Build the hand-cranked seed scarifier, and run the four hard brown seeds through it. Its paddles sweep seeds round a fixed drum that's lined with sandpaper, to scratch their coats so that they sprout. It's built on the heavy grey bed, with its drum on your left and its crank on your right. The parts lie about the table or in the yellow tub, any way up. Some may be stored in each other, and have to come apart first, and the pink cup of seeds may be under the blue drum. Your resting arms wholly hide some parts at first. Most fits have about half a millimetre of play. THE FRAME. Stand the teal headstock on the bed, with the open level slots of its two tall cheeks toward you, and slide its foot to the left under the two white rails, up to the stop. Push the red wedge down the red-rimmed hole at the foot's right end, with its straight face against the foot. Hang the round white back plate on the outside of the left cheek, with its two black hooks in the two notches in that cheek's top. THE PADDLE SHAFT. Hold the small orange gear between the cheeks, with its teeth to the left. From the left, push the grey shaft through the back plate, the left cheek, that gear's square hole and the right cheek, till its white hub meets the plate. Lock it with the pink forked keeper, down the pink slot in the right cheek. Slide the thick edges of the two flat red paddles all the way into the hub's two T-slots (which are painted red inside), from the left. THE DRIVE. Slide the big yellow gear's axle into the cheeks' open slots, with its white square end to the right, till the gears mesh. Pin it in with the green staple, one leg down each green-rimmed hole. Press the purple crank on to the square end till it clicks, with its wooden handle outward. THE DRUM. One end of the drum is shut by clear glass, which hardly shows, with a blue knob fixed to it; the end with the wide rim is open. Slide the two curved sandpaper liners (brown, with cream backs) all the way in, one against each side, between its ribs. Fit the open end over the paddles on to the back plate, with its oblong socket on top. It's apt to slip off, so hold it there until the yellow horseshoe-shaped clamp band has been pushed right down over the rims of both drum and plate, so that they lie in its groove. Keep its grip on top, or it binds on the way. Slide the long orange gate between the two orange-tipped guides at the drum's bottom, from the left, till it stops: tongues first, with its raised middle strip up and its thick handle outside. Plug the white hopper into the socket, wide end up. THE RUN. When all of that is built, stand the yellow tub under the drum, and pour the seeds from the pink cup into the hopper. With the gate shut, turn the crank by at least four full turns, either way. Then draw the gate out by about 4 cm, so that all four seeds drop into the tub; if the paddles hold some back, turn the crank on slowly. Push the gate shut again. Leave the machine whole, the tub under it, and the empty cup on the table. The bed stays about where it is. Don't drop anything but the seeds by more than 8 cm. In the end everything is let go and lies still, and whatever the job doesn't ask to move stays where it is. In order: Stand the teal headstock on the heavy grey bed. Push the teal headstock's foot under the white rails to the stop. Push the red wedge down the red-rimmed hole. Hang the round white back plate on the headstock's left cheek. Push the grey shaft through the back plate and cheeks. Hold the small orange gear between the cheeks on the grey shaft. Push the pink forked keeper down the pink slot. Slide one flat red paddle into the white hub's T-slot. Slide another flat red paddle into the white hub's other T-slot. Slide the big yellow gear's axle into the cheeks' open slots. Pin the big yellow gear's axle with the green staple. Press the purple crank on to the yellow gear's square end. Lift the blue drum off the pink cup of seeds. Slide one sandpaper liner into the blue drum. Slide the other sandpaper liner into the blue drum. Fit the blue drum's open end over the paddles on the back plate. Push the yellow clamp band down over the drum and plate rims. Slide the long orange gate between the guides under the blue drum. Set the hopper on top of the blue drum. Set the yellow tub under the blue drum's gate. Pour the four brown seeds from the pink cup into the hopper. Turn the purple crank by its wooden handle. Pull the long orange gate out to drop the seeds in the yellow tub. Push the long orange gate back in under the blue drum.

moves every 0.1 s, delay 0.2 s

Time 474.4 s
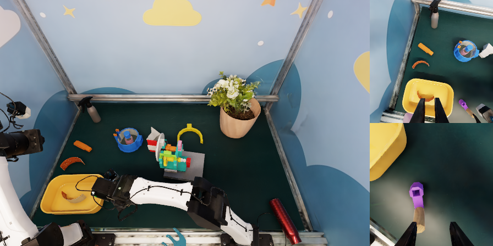C551 R444705320478591534573492568045 L384635339487577563598500521014

R482508500494493505500
R483508500494494504500
R484508501495494504500
R484507501495494504500
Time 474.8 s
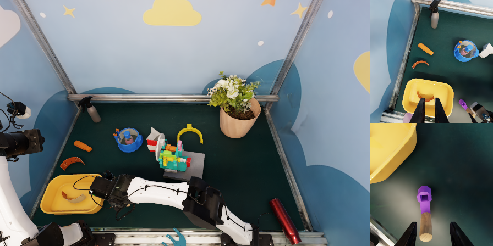C551 R440707319476592531570494572045 L384635339487577563598500521014

R486507501495495504500
R488505501495496504500
R490504501496497504500
R491502501496497504500
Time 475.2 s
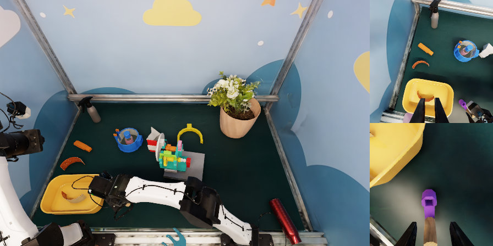C551 R438709319475592528568496574045 L384635339487577563598500521014

R491502502496497504500
R492502501496497504500
R492502502496497504500
R493502502497498503500
R495502500498499502500
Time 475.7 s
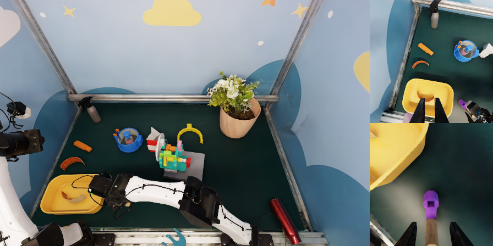C551 R437709319473593527567498575045 L384635339487577563598500521014

R497502498
R499500498
hold
hold
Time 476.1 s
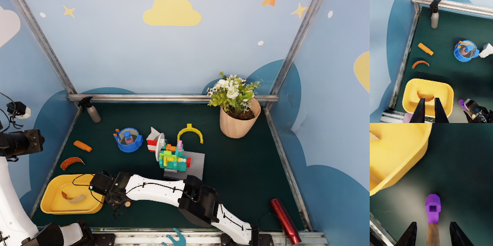C551 R436710320471593524566501575045 L384635339487577563598500521014

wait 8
R499508503
R496515505
R495514504
R495520505
